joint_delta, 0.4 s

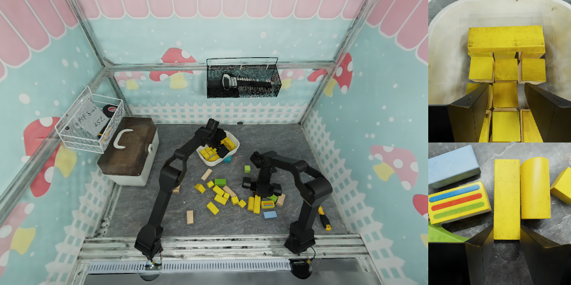R joints -27 108 63 -63 -12 -147, 217 -186 15, -36 10 -93, 26 97 0, 25. L joints 28 142 120 -37 14 25, 515 -6 48, 34 -45 -83, -83 -56 -4, 40. Camera -124 53 887, 62 -2 -78, -2 -100 1

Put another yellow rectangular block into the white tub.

R496457593369496512492 L495423471427518548497
